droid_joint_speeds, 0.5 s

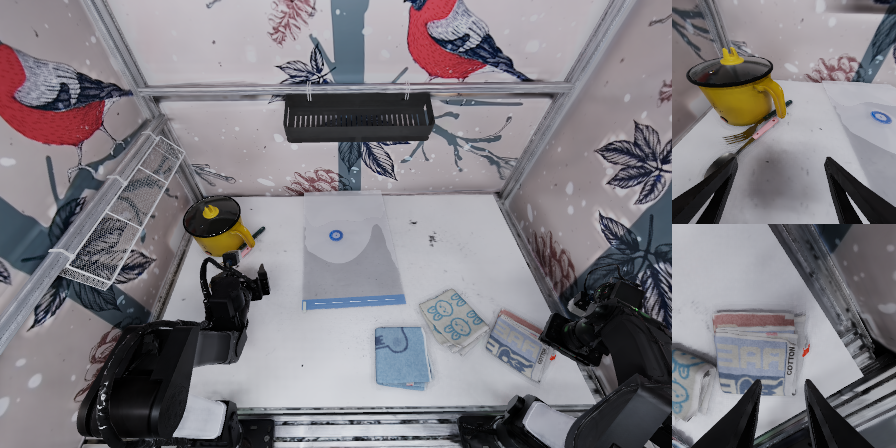R joints -42 69 42 -50 -3 -5, 171 -449 81, 20 -12 -97, -60 -80 -2, 41. L joints -1 87 16 53 -7 -4, 369 314 100, 94 11 -33, 12 -99 1, 91. Camera -51 63 796, 64 0 -77, -1 -100 -1

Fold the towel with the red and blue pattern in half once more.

[-0.03, 0.03, 0.03, -0.03, 0.01, -0.01, 0.56, 0.00, 0.00, 0.00, 0.00, 0.00, 0.00, 0.00]
